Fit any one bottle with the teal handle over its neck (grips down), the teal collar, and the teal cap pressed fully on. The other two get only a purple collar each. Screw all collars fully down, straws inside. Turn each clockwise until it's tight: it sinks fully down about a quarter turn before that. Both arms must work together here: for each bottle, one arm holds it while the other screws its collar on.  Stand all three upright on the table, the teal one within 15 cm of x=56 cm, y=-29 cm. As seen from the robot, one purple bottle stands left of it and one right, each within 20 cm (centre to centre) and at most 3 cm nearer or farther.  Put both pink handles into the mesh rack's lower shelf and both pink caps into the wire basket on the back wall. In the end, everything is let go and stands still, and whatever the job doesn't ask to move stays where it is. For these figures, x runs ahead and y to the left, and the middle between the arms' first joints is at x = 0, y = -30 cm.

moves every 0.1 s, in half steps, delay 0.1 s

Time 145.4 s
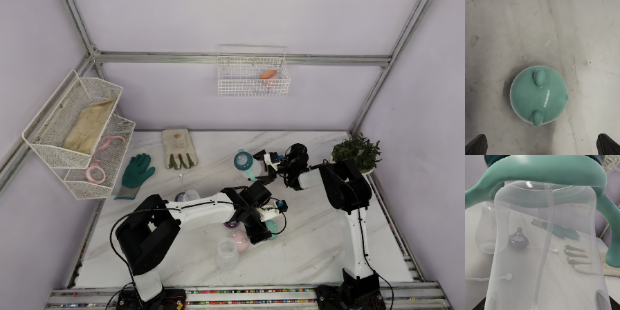C550 R519686392401501488489471595078 L533699342546588509525497403088

L504494502
L514508505
L523522508502500496500
L531538512
L535544513
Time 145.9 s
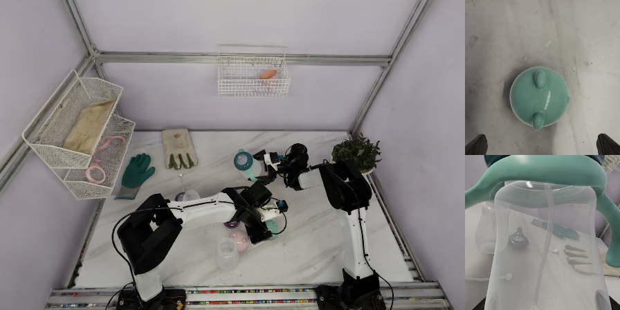C550 R519686392401501488489471595078 L534700342546589509525497403088

L535540511502502494500
L531526510504500494500
L531518508503500492500
L528516504504500494500
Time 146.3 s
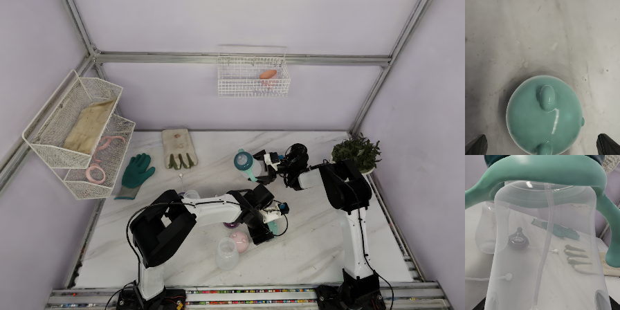C550 R519686392401501488489471595078 L536706344545589509525496403088

L526518504502500494500
L524520500
L522514500
L524514498
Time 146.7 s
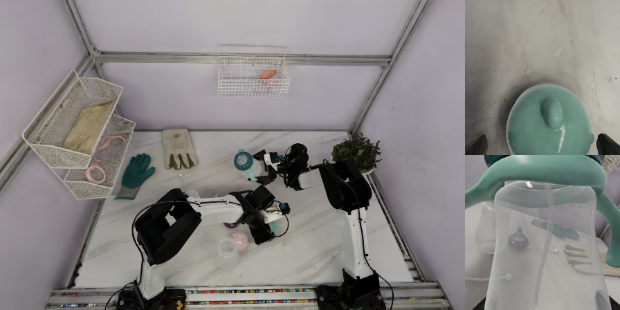C550 R519686392401501488489471595078 L538709345546588509525497403088

L524514498
L522512498
L520508496
L518502497502500496460
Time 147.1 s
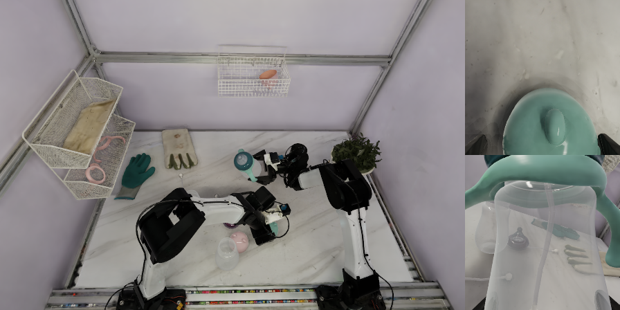C550 R519686392401501488489471595078 L539711346546588509525497403088

L518500497502500496460
L516502497502500496460
L516502497502500496460
L514502497502500498460
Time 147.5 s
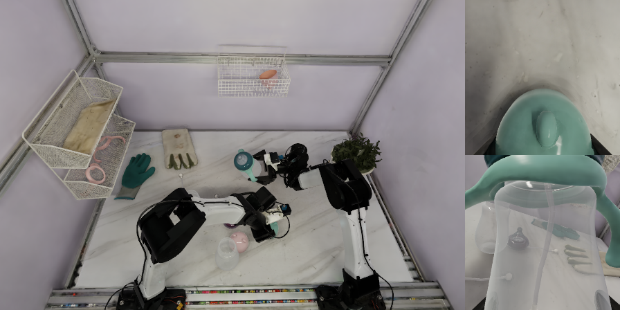C550 R519686392401501488489471595078 L540711345547588509525497403066

L508502499500500498460
hold
hold
hold
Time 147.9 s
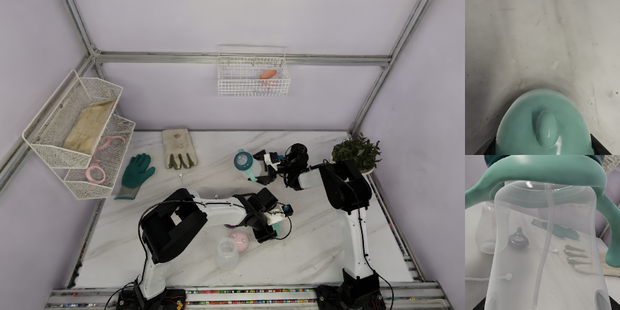C550 R519686392401501488489471595078 L541711345548587510525497403066

hold
L498480500
L498460498
L484434501502502496490
L470416500505502492490
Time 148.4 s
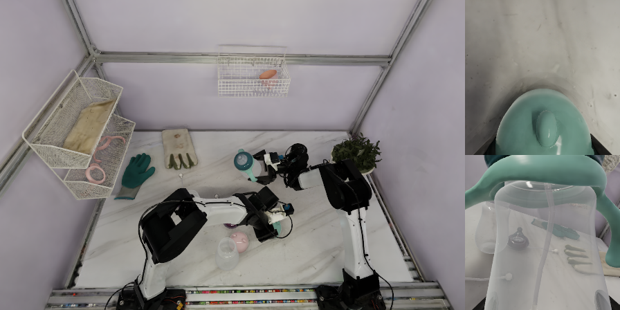C550 R519686392401501488489471595078 L542709346548587510525497403066

L462408499507502489490
L446410504511502485490
L430428502511504485490
L418440499511504483490
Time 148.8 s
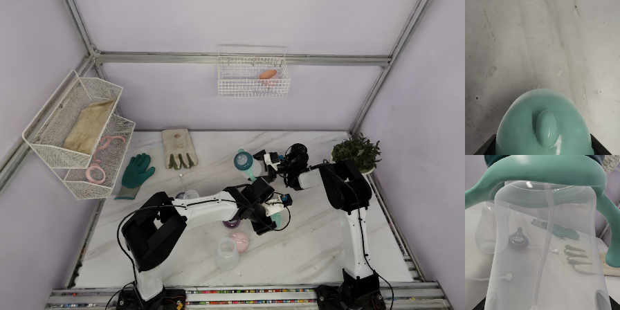C550 R519686392401501488489471595078 L538696348554583515526500403066

L438452497509506485490
R505500492 L446442500513508481490
R509500483500498496490 L448436502516508479490
R514500475 L436430501518508474490
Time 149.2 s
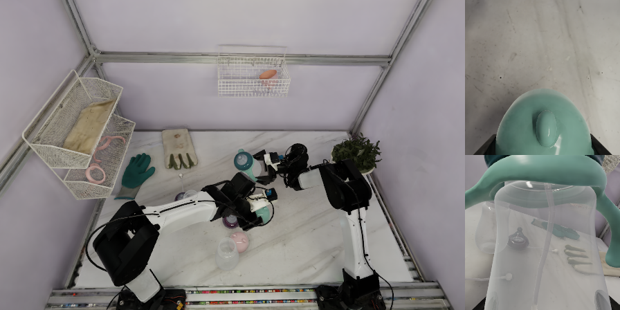C550 R519686392401501488488471595078 L528689349560578519527503404066

R514494477502498494490 L450438500516508479490
R518484468506498494490 L454436500516510477490
R521484460505500492490 L450440498516510477490
R526488450503498490490 L436438497518508476490
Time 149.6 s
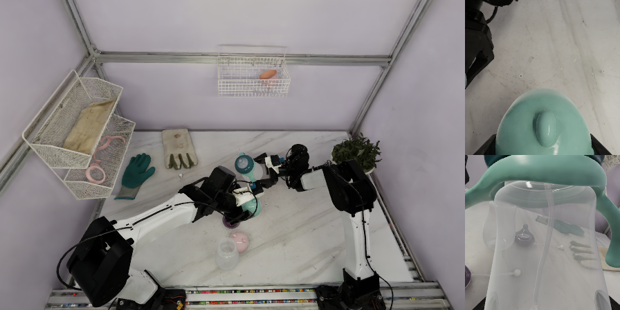C550 R521687388401504488487473595078 L519679351567570524527507404066

R521494460503498492490 L451444494516508479490
R523500458503500490490 L455442492518510478490
R524506452501500490490 L453446492516512479490
R526506446499500488490 L447448492516510479490
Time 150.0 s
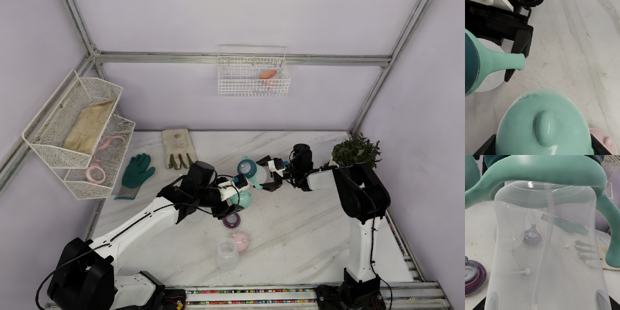C550 R524686383401508488486471595078 L510671353574560530529511405066

R524502452501500490490 L455448490517510481490
R519500464501500492490 L474466482511512487490
R518504468500500494490 L478476480509512489490
R516504471500498494490 L478482480507510489490
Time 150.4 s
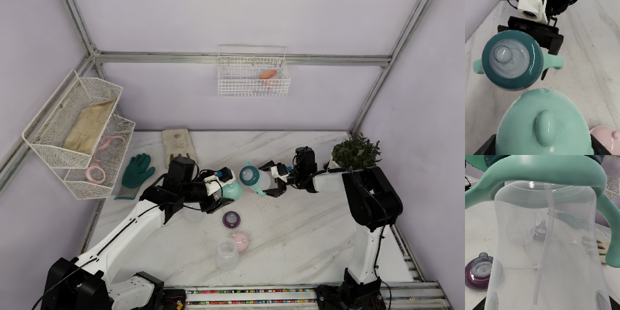C550 R527686377401513489485471595078 L503663355579551534530516406066

R516502469 L476480482507508489490
R514498471500498496490 L478482482507506491490
R514496471 L484484481506508494490
R512496473500498498490 L484488481506506494490
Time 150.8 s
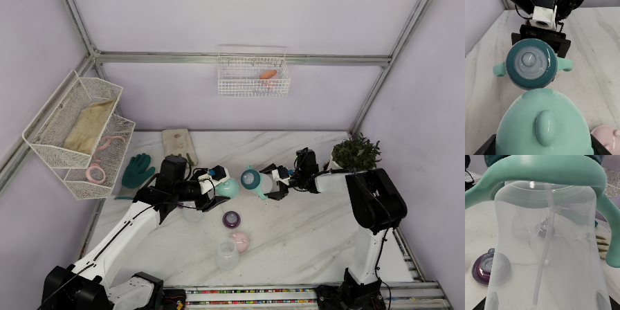C550 R528687374402516489485472595078 L500660355581547534530517406066

R512494475500498498490 L484490481504506494490
R512494475 L482488481506506494490
R510494477500498498490 L486490481504506494490
R509494481 L490496481502506496490
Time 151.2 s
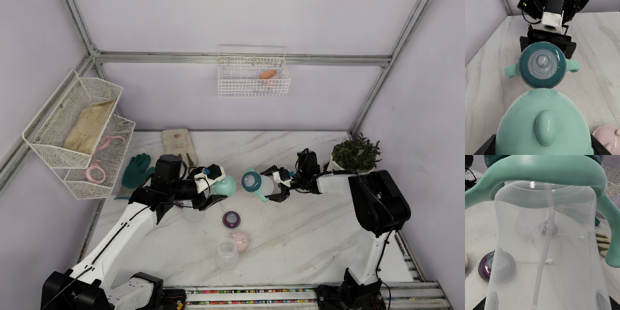C550 R529687372402517489484472595078 L497658355583544535530519406066

R507494485 L494500480502506498490
R507494487 L497502482
R505492488 L495502482
R505490490 L495502482
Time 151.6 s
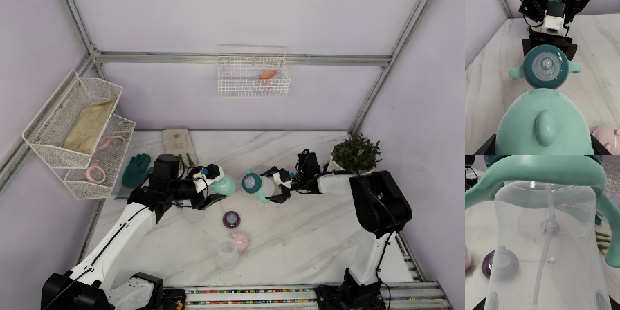C550 R530687371402518489484472595078 L497658355583543535529519406066

R503490490 L497502484
R503494490 L497502490
R501500492 L500504496
R502502494
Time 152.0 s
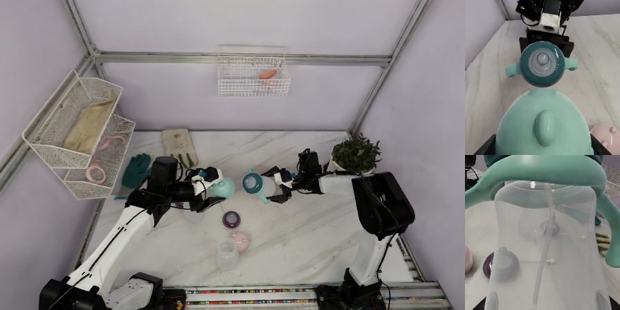C550 R530686371402518489484471594078 L497657353584542534528520406066

hold
hold
hold
hold
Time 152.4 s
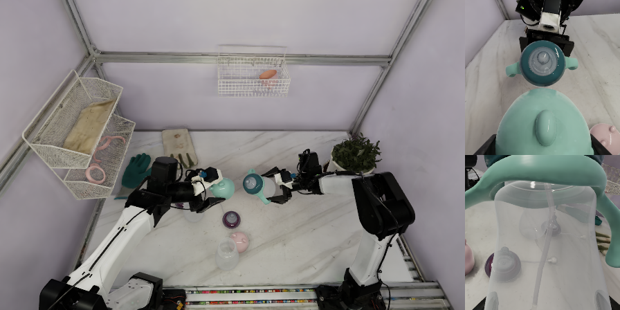C550 R530686370402518488484472594078 L496658353584542533528519406066

hold
hold
hold
hold
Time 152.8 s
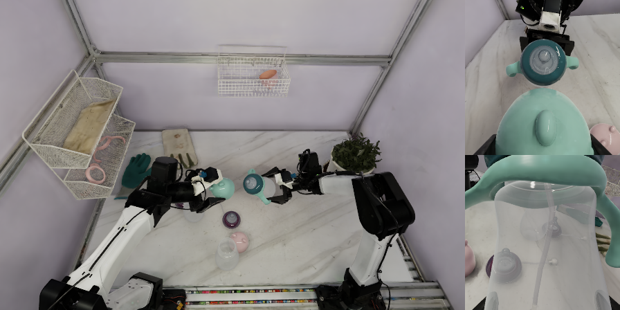C550 R530686370402517488483472594078 L496658353584542533528519406066

L514490503500500496490
L529480506501502492490
L547468508503502488490
L561456513507502485490
L564450519509500483490
L560444525511498483490
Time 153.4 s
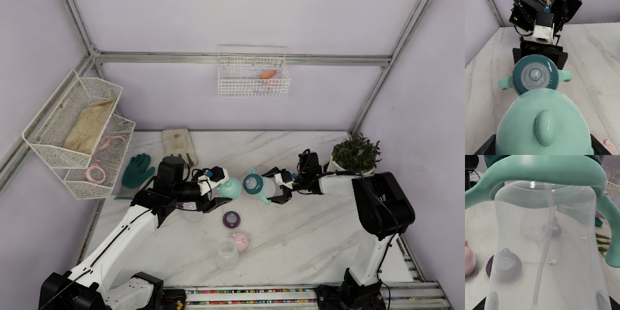C550 R530686370402517488483472594078 L503656352587539530525517405066

L553456532511496485490
L549468534511494487490
L543488539511494489490
L539504539509494491490
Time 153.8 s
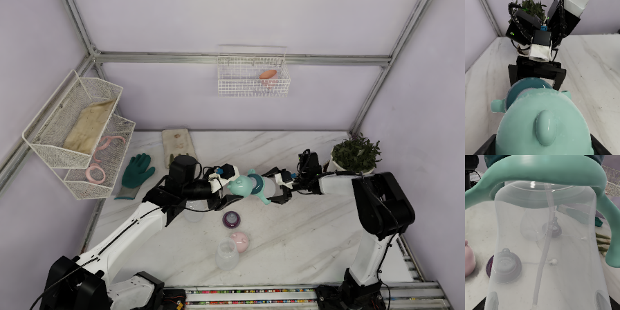C550 R530686370402517488483472594078 L511655354589535529524516404066

L533514535509494493490
L530520530508494495490
L526514526508494495490
L524508526508496495490
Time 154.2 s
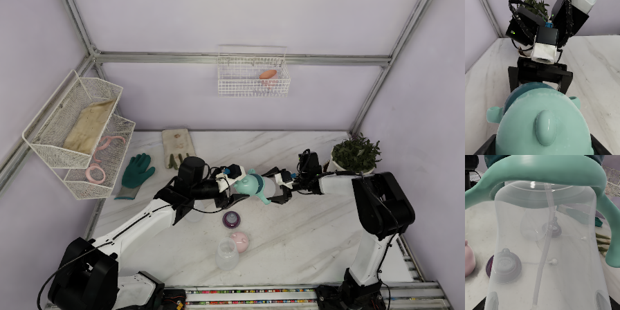C550 R530686370402517488483472594078 L515660357590534529525516405066

L520504522508496495490
R496500498 L520508518506496498490
R492500495 L515506515504496498490
R492500495 L515504511
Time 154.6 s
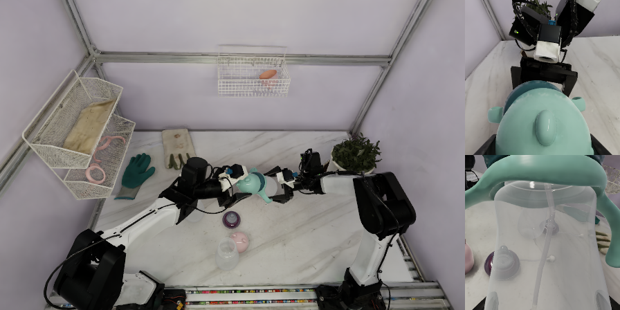C550 R532686371402517490485473595078 L517661360590531531526519405066

R487482487504492506490 L511524507496494502490
R484468481507486511490 L506542506491494507490
R486468481507488511490 L506544506491494509490
R484456475507482515490 L502558506485492511490
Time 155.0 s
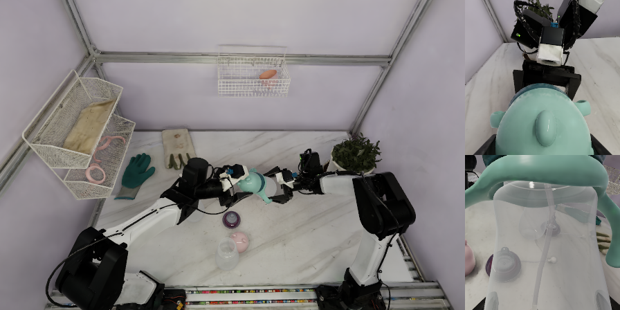C550 R531686371402517489484473595078 L518661360590530532526520406066

R481446467508478519490 L500570504481490514490
R479438464510476521490 L498578504479490516490
R479436462510474521490 L498582504477490518490
R479430460512472525490 L496588502476488520490
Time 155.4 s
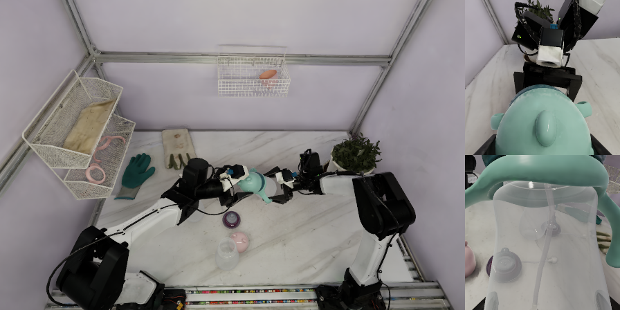C550 R531686370402517489485475596078 L518661360590529532527521406066

R479426458516470527490 L494594500474488520490
R476420456518468529490 L492600501472488522490
R478416452519466531490 L492606499468488523490
R478412448521464532490 L490612497466488525490
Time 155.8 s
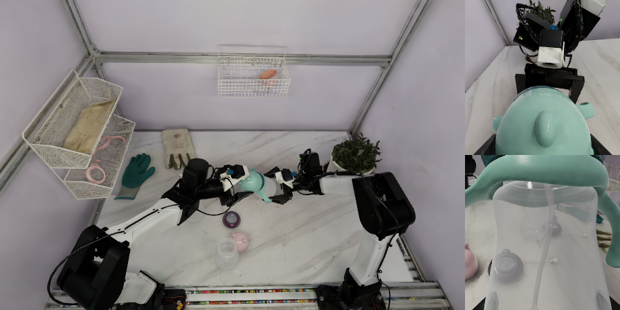C550 R531686370402517489485477596078 L518661361590528533527523406066

R476410448523464532490 L490614497466486527490
R478410448523464532490 L490614495464486527490
R478410448525464532490 L490612495464488525490
R478410448525464532490 L490612495466488525490
